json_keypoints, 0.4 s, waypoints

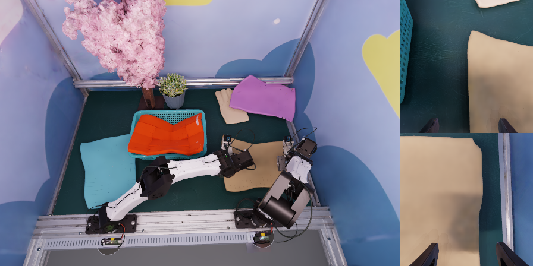R 229 -473 61, 41 -23 -88, -4 -97 24, 64. L 264 -174 71, 67 -4 -74, -9 -100 -4, 64. Camera -189 -40 984, 54 -3 -84, -4 -100 1
{"right": {"points": [179.7, -444.7, 166.7, 231.0, -431.7, 51.1, 227.3, -513.5, 71.0]}, "left": {"points": [183.0, -169.5, 159.5, 260.0, -215.8, 69.5, 267.7, -131.8, 72.5]}}

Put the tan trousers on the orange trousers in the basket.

{"right": {"points": [184.7, -450.2, 164.2, 243.6, -438.1, 52.0, 239.3, -520.5, 73.2]}, "left": {"points": [183.9, -172.6, 146.9, 265.0, -219.0, 60.5, 270.5, -134.4, 61.8]}}
